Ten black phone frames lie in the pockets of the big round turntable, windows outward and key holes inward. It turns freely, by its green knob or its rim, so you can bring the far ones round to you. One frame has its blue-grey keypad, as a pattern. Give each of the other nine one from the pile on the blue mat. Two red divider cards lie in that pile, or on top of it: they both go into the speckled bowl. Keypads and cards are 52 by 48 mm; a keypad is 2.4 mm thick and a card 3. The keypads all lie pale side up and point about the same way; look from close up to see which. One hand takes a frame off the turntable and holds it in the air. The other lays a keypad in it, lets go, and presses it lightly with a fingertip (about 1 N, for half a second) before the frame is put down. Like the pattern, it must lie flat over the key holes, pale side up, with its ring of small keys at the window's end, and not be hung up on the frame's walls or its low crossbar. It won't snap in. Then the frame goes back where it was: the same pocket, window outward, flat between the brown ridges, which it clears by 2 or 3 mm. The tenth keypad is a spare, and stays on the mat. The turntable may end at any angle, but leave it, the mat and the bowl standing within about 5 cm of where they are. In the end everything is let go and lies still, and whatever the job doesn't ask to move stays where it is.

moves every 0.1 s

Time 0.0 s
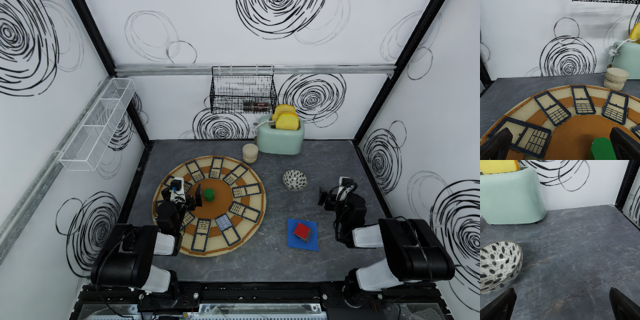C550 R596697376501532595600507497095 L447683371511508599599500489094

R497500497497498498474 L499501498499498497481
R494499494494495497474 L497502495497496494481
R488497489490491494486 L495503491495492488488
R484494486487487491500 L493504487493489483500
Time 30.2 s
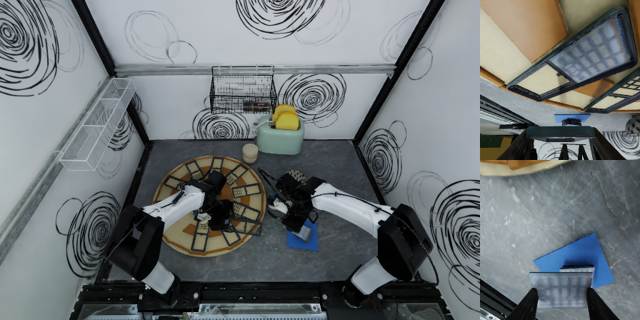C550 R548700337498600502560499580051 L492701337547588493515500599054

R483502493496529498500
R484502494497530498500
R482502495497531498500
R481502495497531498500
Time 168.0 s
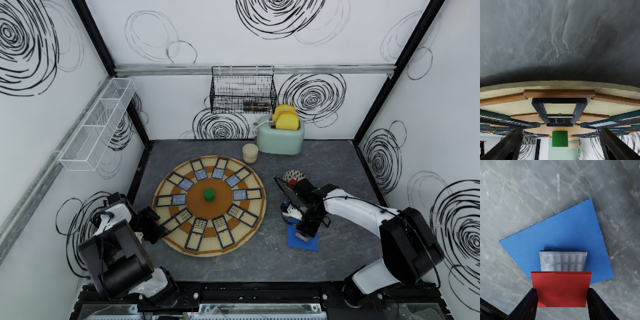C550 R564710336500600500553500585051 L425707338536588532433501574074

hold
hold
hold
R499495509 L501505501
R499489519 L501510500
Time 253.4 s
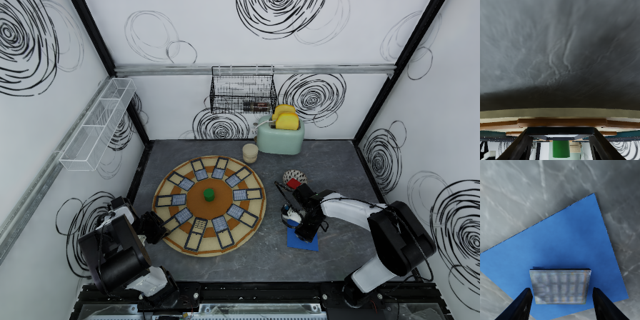C550 R565719336500600500557500582063 L426714338537587533433500575054

R500504499
R500503499
hold
hold
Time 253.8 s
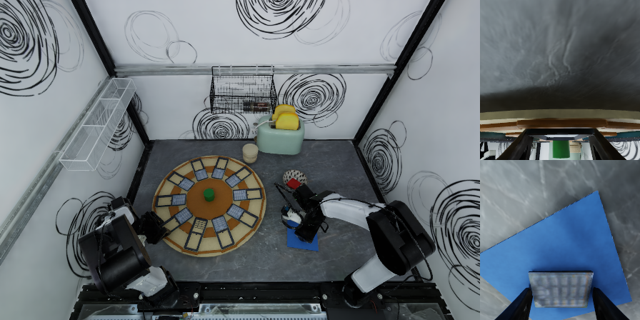C550 R565720336500600500557500582063 L426714338537587533433500575054

hold
R500500500500500499483 L499502501499500500522
R500500500500500499483 L500504500499500501522
R501499500500500500490 L500504500499500501516
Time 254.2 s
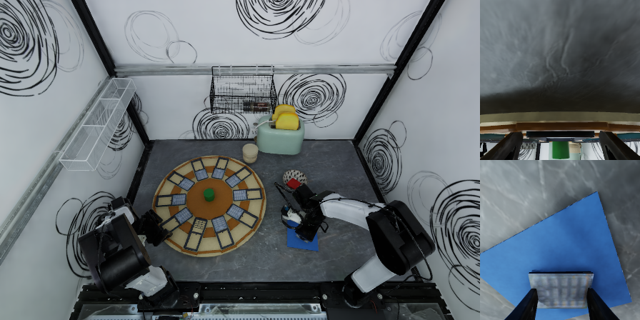C550 R565720336500600500557500582051 L426714338537587533433500575074

R501499500500501500495 L499503500
R501497500500501500495 L499503499
R500494500500500500495 L499504499
R500488500500500500505 L495505504499503501500
R500482500 L491505509499507501500
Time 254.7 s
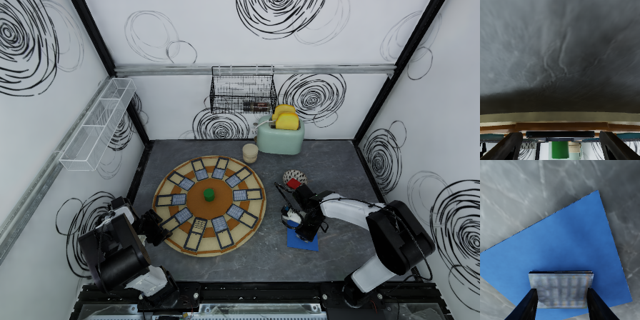C550 R565720336501600499557501582051 L425714339537586534434499575074

R500476501 L483505520499514501500
R498471503 L479505526499520501500
R498477503 L479505529499524502500
R499484502 L481506529498525502500
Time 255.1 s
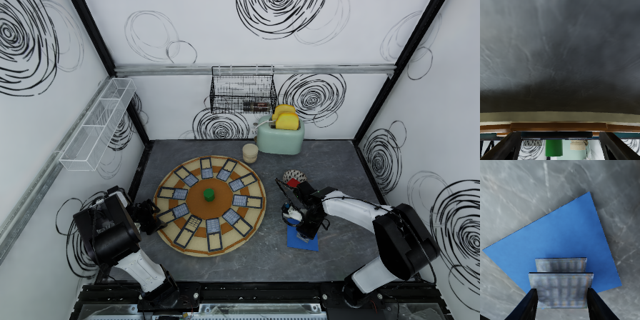C550 R565715336501600499557501582051 L419714350544585528447499585074

R500490501 L484506528498526503500
R500491502 L485506529498528504500
R499491503 L487506530498528504500
R498491504 L489506531498529504500
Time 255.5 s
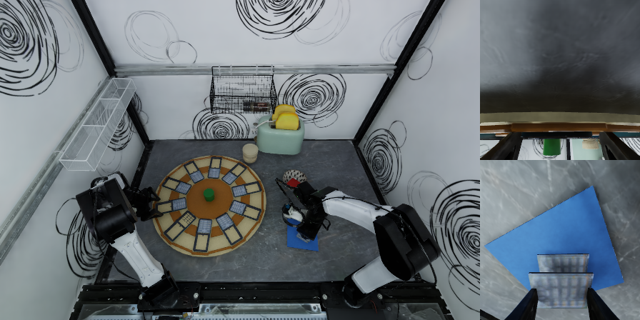C550 R566714335501600498557501582051 L414714362549585518468499595074

R498492504 L492507524498525504500
R498494504 L494507517498522504500
R499497502 L496506504497515504500
L497506495496510504500
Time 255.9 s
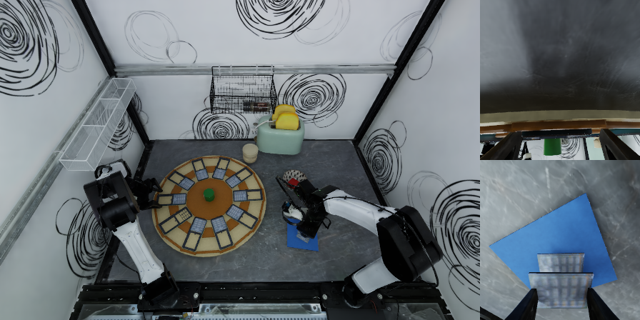C550 R565712336500600499557500582051 L413714370551585512484496599074

L504493492496506504500
L512480493495505504500
L514476495496504504500
L519468498498503503500
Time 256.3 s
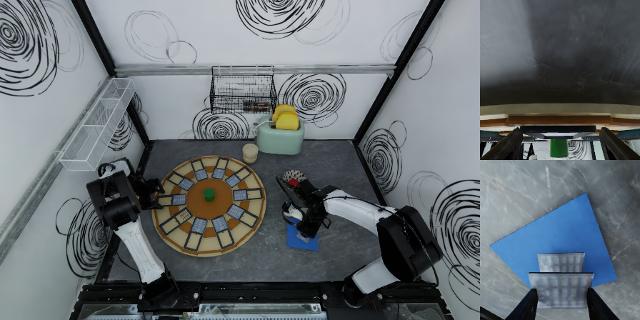C550 R565712336500600499557500582051 L415713369550586506489499599074

L519461500
L514465494500496502500
L509473487499492501500
L505482475498485500500
